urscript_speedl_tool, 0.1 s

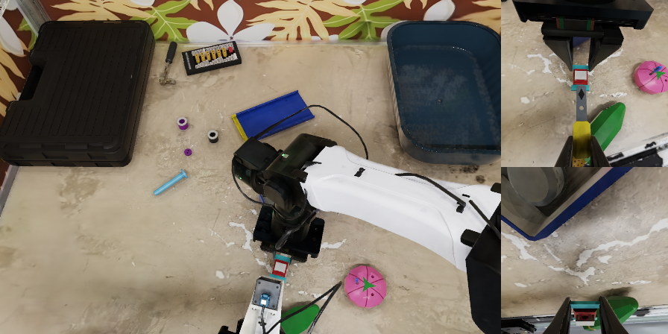R 32 646 174, -8 97 -24, 96 2 -27, 27. L 1 603 69, 21 71 67, 96 -3 -27, 16. Camera 703, -3 88 48, 100 4 0

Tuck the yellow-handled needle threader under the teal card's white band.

speedl(in_tool([-0.001, 0.003, 0.005, 0.00, 0.00, 0.00]), a=5) # right
rq_move(200) # right
speedl(in_tool([-0.001, -0.002, 0.026, 0.00, 0.02, 0.02]), a=5) # left
rq_move(252) # left
